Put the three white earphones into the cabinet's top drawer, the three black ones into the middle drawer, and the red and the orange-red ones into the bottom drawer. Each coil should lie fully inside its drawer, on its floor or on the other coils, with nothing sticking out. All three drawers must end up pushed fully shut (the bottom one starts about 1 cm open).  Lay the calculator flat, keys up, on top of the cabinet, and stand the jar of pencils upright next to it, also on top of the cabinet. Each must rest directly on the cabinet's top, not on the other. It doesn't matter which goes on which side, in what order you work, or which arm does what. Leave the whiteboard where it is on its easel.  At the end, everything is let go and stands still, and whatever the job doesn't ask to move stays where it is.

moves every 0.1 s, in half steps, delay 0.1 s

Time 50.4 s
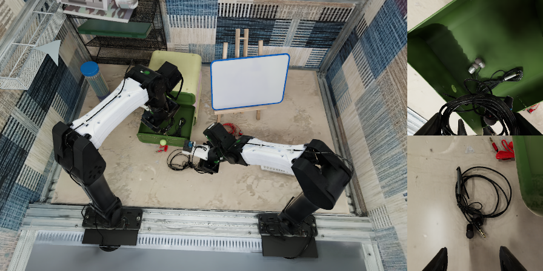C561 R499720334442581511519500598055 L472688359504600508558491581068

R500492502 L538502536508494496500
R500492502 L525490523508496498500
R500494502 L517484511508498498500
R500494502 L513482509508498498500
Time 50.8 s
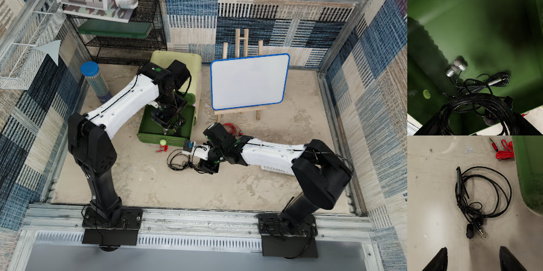C561 R499720334442581511519500598055 L477691364504600508556490582068

R500496500 L513484509506498498500
L510484507506500500500
L508486506
L504494502
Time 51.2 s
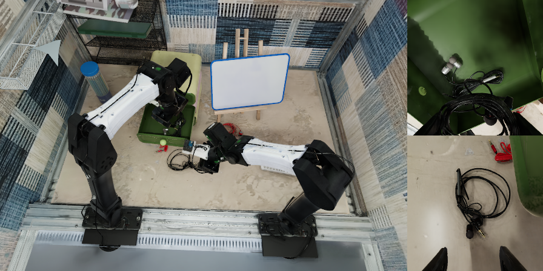C561 R499719334441580511519500598055 L479689365507599511555487582068

hold
L494502502
L494502500
L496500500
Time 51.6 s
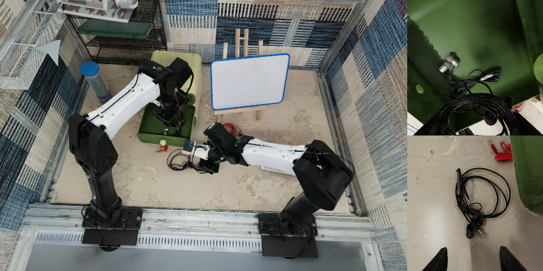C561 R499719334442580511519500598055 L479689365506599511555487582068

hold
hold
hold
hold
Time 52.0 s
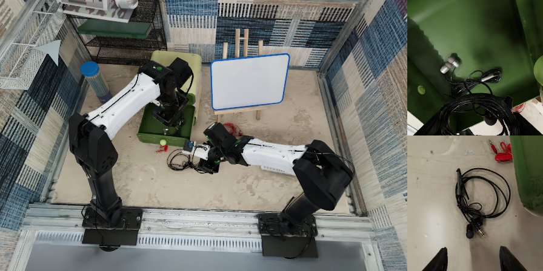C561 R499719334441580511519500598055 L478689365505599511555488582068

hold
R484518503 L504520504502498502500
R468538508500502500500 L506538508504498506500
R464560508 L511556509506498508500
R464576506 L513566509507498510500
R476564505 L513560511508498508500
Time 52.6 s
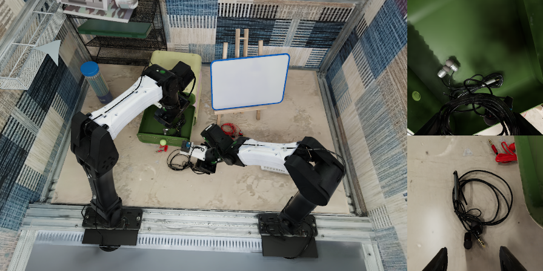C561 R496725335441580511519500598055 L479695365501599512556489582068

R484550505 L511548513510498505500
R490542503 L507530512508498504500
R492540500 L505518510506498502500
R494536498 L502510506504498500514
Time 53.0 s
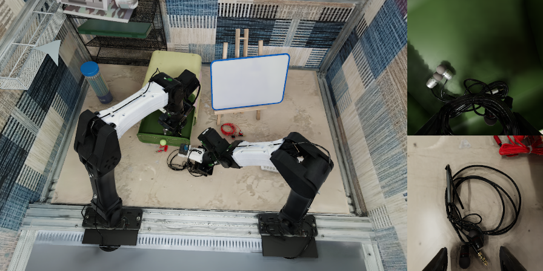C561 R494730336440579513520499598055 L480700367499599516556488582068

R496528496 L502508502502498500512
R496520496498502496495 L500510500500498500507
R498518494498502496495 L500510498
R500520494498502496494 L500490494
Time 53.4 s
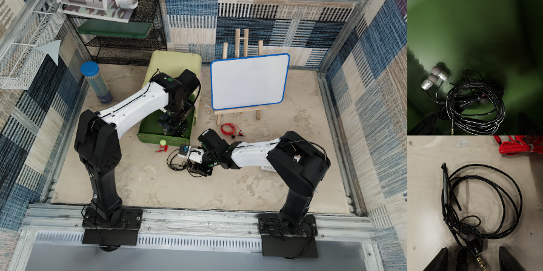C561 R494731337440579513520499598052 L481700368499599517555487582080

R500520494498500496494 L497470488
R500518494498500496494 L483438487502508508495
R502512496498500496494 L469408486507516514495
R504508496498500496494 L421398486520530529494
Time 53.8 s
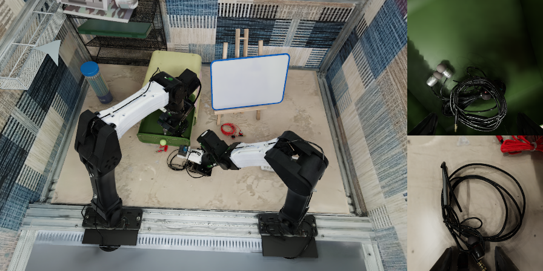C561 R493732336440579513520499598044 L480697367497599516556488582077

R506506496498500496494 L375398483528542543494
R506506498498500496494 L333418483539548552494
R506506498498500496494 L313442492545550558494
R506504498498500496494 L308476512553550557494
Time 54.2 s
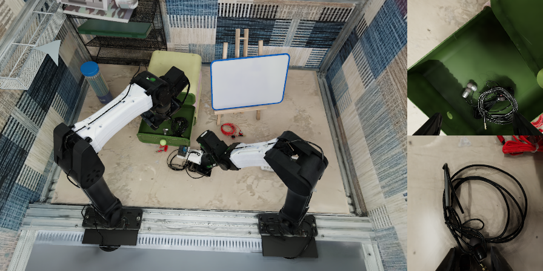C561 R493732336440579513520499598034 L459686362482593533574491567067

R506504498498500496494 L319490532559552555494
R508490498498500496494 L339502551569554550494
R508478498498500496494 L353504566579554546494
R512452493498500496494 L374508579584556541494
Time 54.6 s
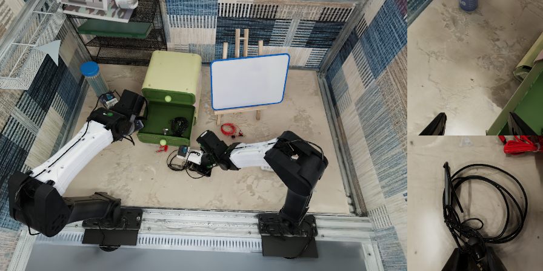C561 R493732336440579512520500598027 L428695359470577556587498550059

R515424489500500496494 L393502588590558539494
R479422449500500498495 L427484592586556533494
R435426417502500500495 L445468587584554529494
R400430389498498500507 L472444574571544524494
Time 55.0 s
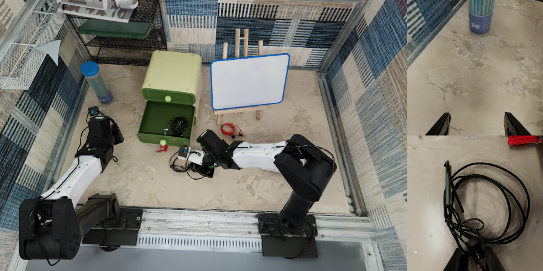C561 R494728330445583510520501598026 L412708363471563572592499538051

R394430388494504500500 L495422562561536521494
R395404420492510502500 L513404555553528515500
R397390442488512501500 L512412543541520512500
R419370488484512499500 L507438526529514508500
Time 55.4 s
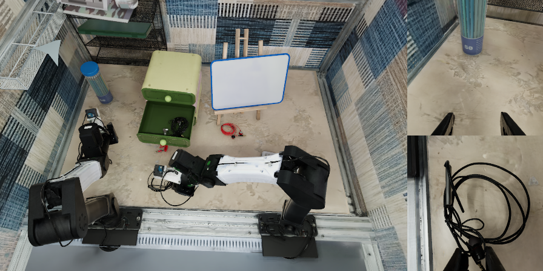C561 R474715310446584505514503599026 L409705369478545587597498525045

R441356523480508497500 L503454518520510507500
R480362565478504497500 L501460514516508505500
R505374590476500495500 L503468510512506505500
R534406610476496493500 L502476508510504503500
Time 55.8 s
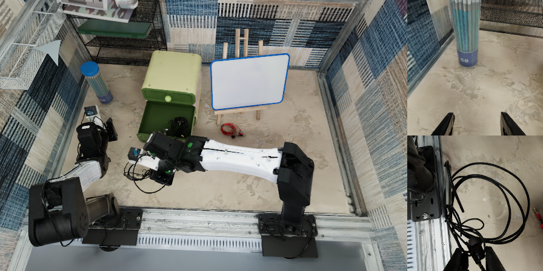C561 R464692319444583503520510598026 L410702371480539590598499522045

R544426616478490495500 L500482504508502502500
R556454615478486499500 L500486502
R560472615480484503500 L498494500
R562500607482484507500
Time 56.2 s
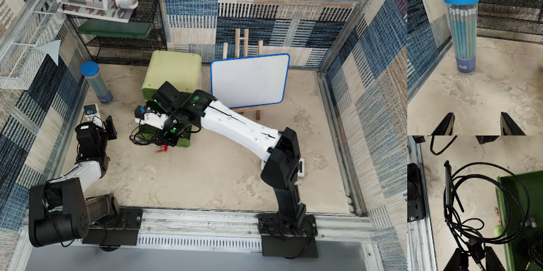C561 R471684344446584498523518596026 L410699372481536592598499520045

R555518597485484511500 L498504498
R542526566489484513500 L498504498
R524520545493484516500 L500504498
R505496516499484516500 L500504498
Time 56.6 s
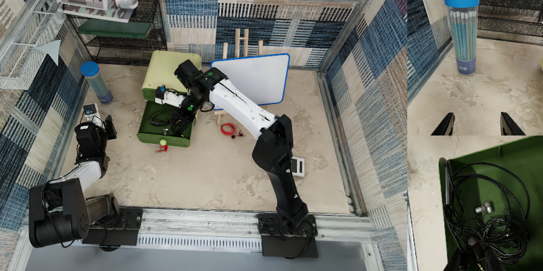C561 R481692361447584491523525594026 L410699372481535592598499521045

R492482500501486516500 L500504498
R490478495501490514500 L500504498
R490480495499492514500 L500504498
R490480497499492512500 L500504498
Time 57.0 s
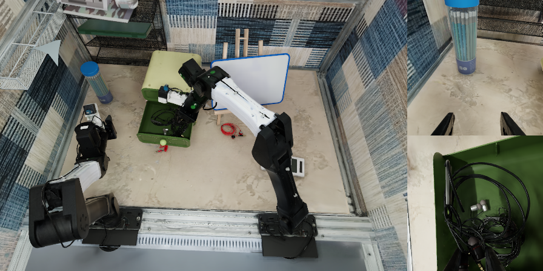C561 R481692361445583490519525595026 L410699372481535592598499521045

R492480496501494512500 L500504498
R494482498501496510500 L500504500
R494484502500498508500
R496488502502498506500
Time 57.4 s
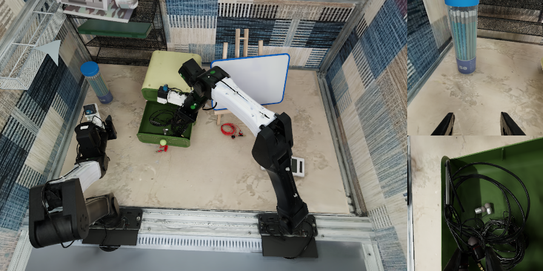C561 R480691360442581487516527595026 L410699372481536592598499521044

R498490502
R500492504
R500492504
R502494502
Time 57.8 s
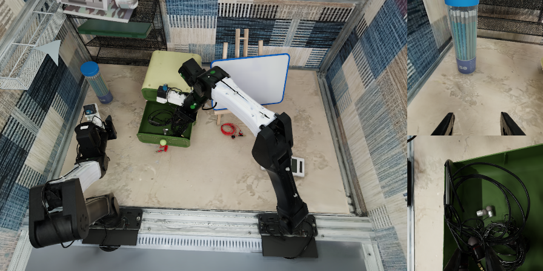C561 R479691360441580487515527595026 L410699372481536592598499521045

R502494500
R502494500
R502494500
R502494500
R502494500
R502494500
R502494500
R502494500
R502494500
R502494500
R502494500
R502496500
R502496500
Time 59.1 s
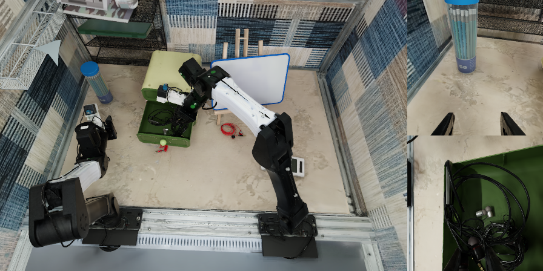C561 R479690360441580487514526595026 L410699372481536591598499521044

hold
hold
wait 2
R492520502500498496500 L517484489492502498500
R484538505502496494500 L535470480484506497500
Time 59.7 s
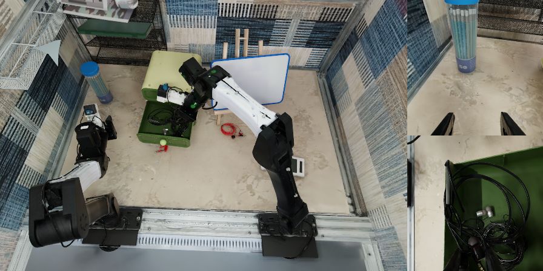C561 R479690360441580487515526595026 L410700371481538591598499521044

R476556507504494492500 L564442462476510497500
R470576510503492490500 L585430451470512496500
R466586508501490490500 L600448428462510496500
R464586506501490490500 L603476410456506496500
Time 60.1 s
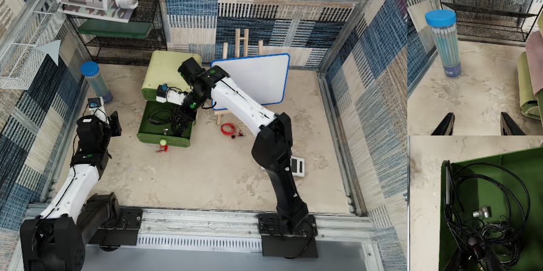C561 R478693361443581488514523596026 L426683368493540591600497509044

R472568506502492492500 L600510396460502500500
R478548505502494496500 L594522393470498506500
R480536505502496498521 L583544399486498507500
R482534503500496498521 L573554414502496508500
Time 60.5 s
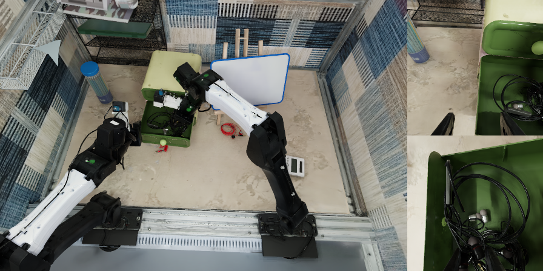C561 R477697362445583488512522597033 L451683351507553585600496494044

R482534501500496498513 L557568437520494505500
R484536501 L548582453530496502500
R498522500498498496508 L531562478534494496500
R512498501498500496508 L526530495537496488500
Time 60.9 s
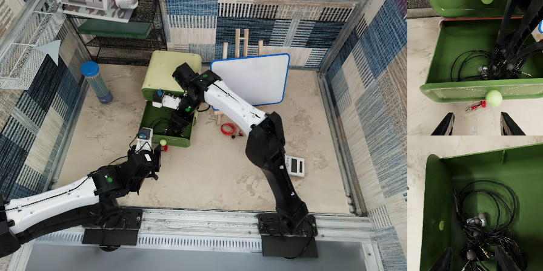C561 R475700362445583488511522597049 L463700339513549586599504483044

R530462496500502498506 L517490509531492482500
R546436491504504502500 L507474512523492485500
R587426483508506500500 L503468512515492489500
R625410479516508501500 L496478506510494495500
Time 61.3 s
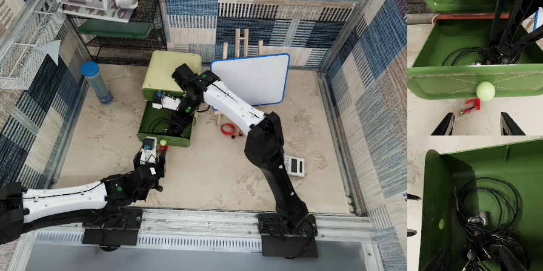C561 R479698361447584487511522597055 L465700340514538591599498486044

R658420487518508503500 L494488502506496500500
R666442499520506507500 L494492502506496502500
R667482505516504505500 L494496500
R662514501512500503500 L496500500
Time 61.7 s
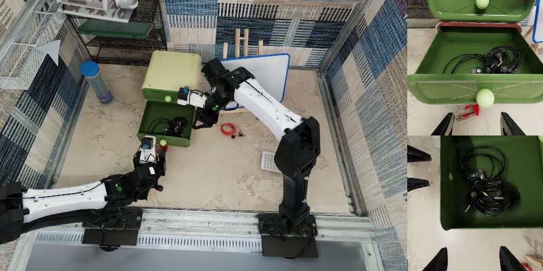C561 R505688360446584497518514597055 L465698341513535593599497487044

R654528492510496505512 L496502498
R649528482510492507512 L498504498
R643528474511490509514 L498504498
R641530470510490507508 L498504500
